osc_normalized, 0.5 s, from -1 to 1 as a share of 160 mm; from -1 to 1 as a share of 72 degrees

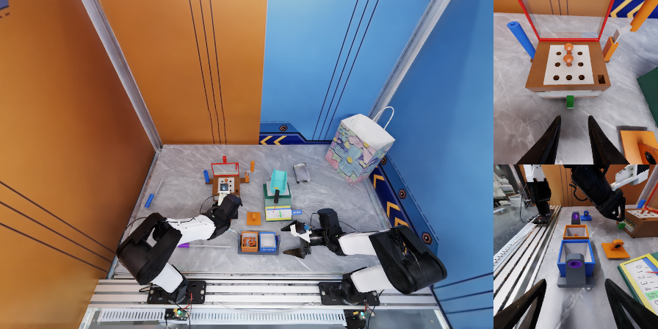R 171 -94 66, 2 94 -34, 100 -2 0, 82. L 331 146 66, 77 0 -64, 2 -100 2, 37. Camera -124 54 879, 64 1 -76, 1 -100 0

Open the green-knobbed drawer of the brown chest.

[-0.006, 0.000, 0.004, 0.002, 0.001, 0.002, -0.80, 0.000, 0.002, 0.001, 0.001, -0.002, -0.001, 0.16]
